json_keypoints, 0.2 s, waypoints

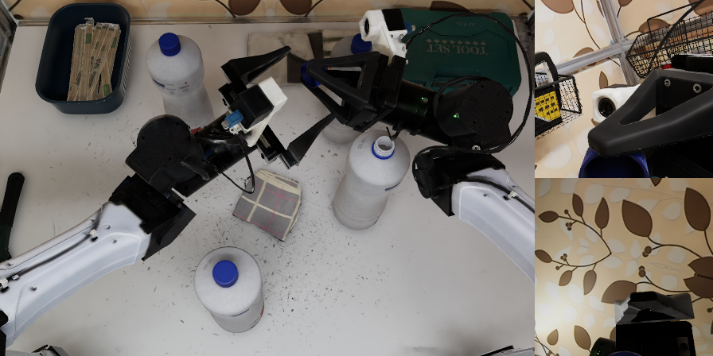R 348 -54 364, 23 94 24, 21 19 -96, 30. L 339 -41 351, 54 -82 19, -77 -57 -30, 90. Camera -1 -2 854, 40 1 -92, 0 -100 -1
{"right": {"points": [320.8, -167.8, 335.9, 342.5, -59.2, 388.3, 353.3, -49.7, 340.5]}, "left": {"points": [274.5, 57.6, 328.8, 297.4, -72.2, 335.1, 381.4, -9.4, 367.6]}}

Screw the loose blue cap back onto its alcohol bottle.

{"right": {"points": [322.3, -172.3, 338.1, 343.1, -60.3, 379.4, 351.7, -55.1, 347.5]}, "left": {"points": [257.4, 82.3, 334.0, 277.8, -48.0, 342.1, 362.9, 14.2, 375.1]}}
